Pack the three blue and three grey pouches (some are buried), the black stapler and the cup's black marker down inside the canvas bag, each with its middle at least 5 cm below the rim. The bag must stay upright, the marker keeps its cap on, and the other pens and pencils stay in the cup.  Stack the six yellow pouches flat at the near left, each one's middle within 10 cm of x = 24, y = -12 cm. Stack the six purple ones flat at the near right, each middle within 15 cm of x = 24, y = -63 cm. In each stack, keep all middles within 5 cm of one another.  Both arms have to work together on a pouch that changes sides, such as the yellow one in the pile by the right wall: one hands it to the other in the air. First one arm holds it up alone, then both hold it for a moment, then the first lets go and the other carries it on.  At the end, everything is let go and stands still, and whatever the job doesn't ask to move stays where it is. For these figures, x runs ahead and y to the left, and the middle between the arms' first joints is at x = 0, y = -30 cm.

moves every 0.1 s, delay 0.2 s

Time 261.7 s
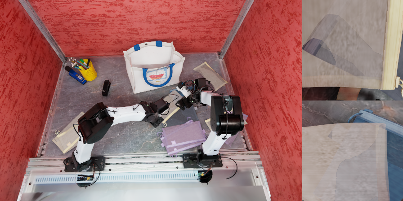C563 R546730369456583534572511569092 L508733336521596520569500428045

R500502500 L501502499
R500506500 L500506499
R500507500 L500507499
R500508500 L500508499
R496506493 L500507500
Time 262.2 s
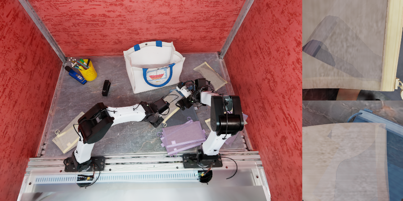C563 R546731369456583534572510569092 L508733336522596520569499428045

R493508487 L500507500
R493507485 L499509499
R492506482495500500500 L498509499
R493505481494501501500 L498509498
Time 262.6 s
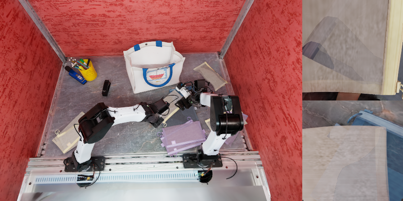C563 R545731369456581538572506570092 L509734336523595521569499428045

R494507478493501501500 L497509498
R495507479493501501500 L497509498
R495507480493501501500 L496509497
R494506480492501502500 L496509497
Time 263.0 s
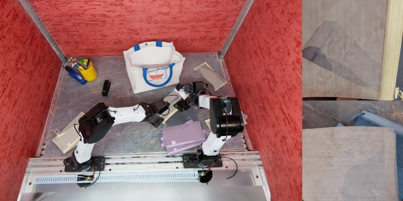C563 R543731367455581538571507570092 L509734337523595521569499428045

R492505478492501502500 L497509497
R492505479492500502500 L497508497
R492505480492499503500 L497508498
R492505480491498503500 L497507498
